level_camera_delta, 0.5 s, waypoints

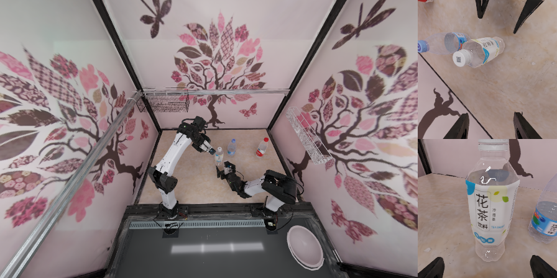R 96 786 401, -34 21 92, 94 -1 35, 93. L -25 612 446, 37 90 22, -64 42 -64, 46. Camera 894, -1 77 64, 100 1 0

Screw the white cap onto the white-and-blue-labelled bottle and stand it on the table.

done
